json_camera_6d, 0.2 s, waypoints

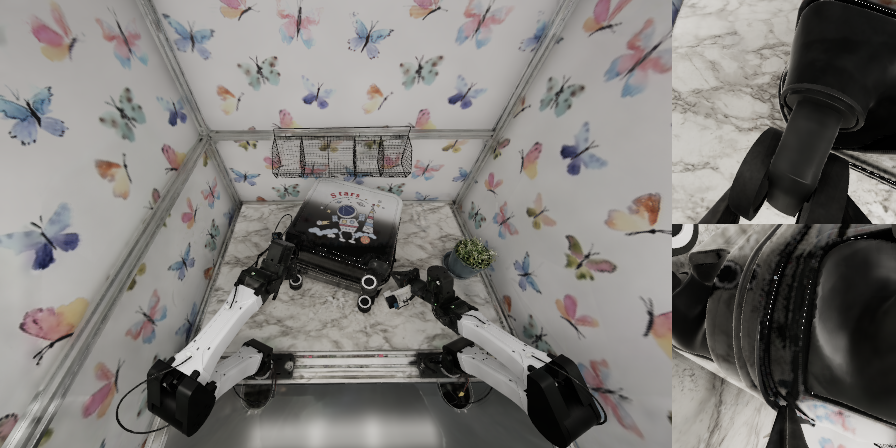R 209 181 832, -58 -25 77, -27 -83 -48, 0. L -180 138 794, -8 -4 100, 100 -6 8, 59. Camera 897, 0 -63 -78
{"right": {"position": [0.209, 0.181, 0.832], "rotation": [-0.764, 0.490, -0.420, -0.272, -0.835, -0.479], "gripper": 0.000}, "left": {"position": [-0.180, 0.138, 0.794], "rotation": [-0.058, -0.997, -0.040, 0.995, -0.061, 0.075], "gripper": 0.059}}

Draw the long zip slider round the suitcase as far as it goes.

{"right": {"position": [0.208, 0.212, 0.834], "rotation": [-0.810, 0.480, -0.336, -0.338, -0.852, -0.400], "gripper": 0.000}, "left": {"position": [-0.177, 0.137, 0.794], "rotation": [-0.058, -0.997, -0.048, 0.997, -0.060, 0.052], "gripper": 0.024}}
